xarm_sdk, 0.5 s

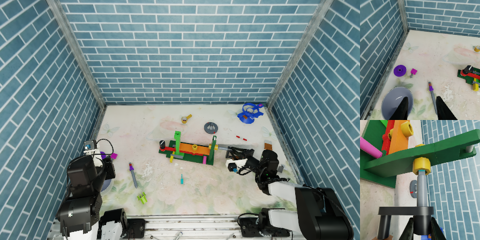R 315 -209 127, 76 58 -27, 38 -6 93, 22. L 187 341 294, 84 17 -52, 20 -98 1, 38. Camera -126 62 903, 64 -1 -77, -1 -100 1
right.set_servo_cartesian([315.0, -209.0, 127.1, 106.5, -15.2, 122.9])
right.set_gripper_position(194)
left.set_servo_cartesian([187.2, 341.1, 293.8, 179.0, -58.8, 12.5])
left.set_gripper_position(339)

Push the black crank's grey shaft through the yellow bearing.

right.set_servo_cartesian([318.4, -193.2, 127.1, 106.3, -15.4, 123.1])
right.set_gripper_position(69)
left.set_servo_cartesian([187.3, 341.2, 293.7, 178.9, -58.7, 12.5])
left.set_gripper_position(340)
